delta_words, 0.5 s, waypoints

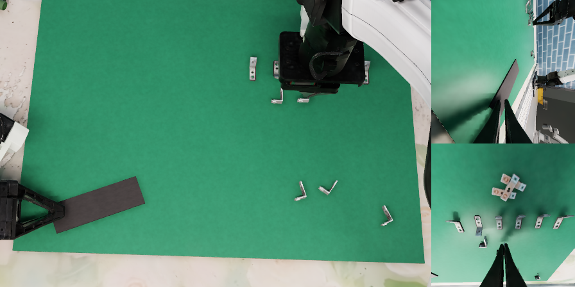R 185 821 364, 3 100 -3, 100 -3 -3, 1. L -142 835 192, 85 52 12, 53 -83 -17, 6. Camera 854, 7 94 32, 100 -7 0

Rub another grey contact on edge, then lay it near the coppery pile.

R left 3 down 7 away 1 tipaway 1 ccw 1 tipleft 1 close 1 L left 1 down 5 near 5 tipnear 2 tipleft 1 open 1
